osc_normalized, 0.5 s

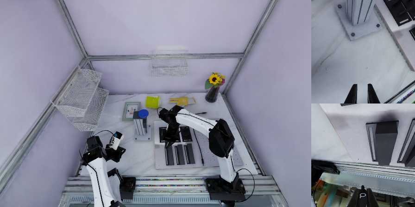R 188 18 124, -46 24 -85, -14 -97 -20, 8. L 160 283 128, 49 -40 -77, -43 -89 19, 15. Camera -117 64 879, 65 3 -76, 2 -100 -3

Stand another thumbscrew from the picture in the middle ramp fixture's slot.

[-0.036, 0.002, -0.030, 0.037, -0.084, 0.292, 1.00, 0.368, 0.033, -0.051, 0.022, 0.140, 0.187, 0.68]
